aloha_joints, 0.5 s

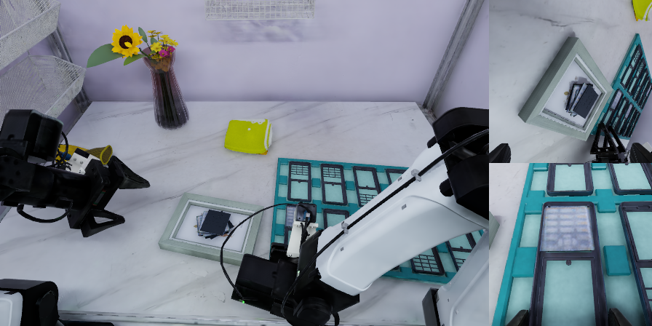R joints 78 94 29 -15 55 79, 179 -109 21, 81 -7 -58, -10 -99 -2, 54. L joints -1 49 32 -42 33 -45, 209 206 125, 42 -56 -72, 40 -60 70, 85. Camera -148 -32 558, 73 5 -68, 5 -100 -2
[-0.021, 0.853, 0.564, -0.732, 0.568, -0.789, 0.89, 1.369, 1.642, 0.513, -0.265, 0.957, 1.382, 0.57]

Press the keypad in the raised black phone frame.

[-0.021, 0.853, 0.564, -0.732, 0.568, -0.789, 0.89, 1.373, 1.637, 0.508, -0.262, 0.949, 1.373, 0.74]
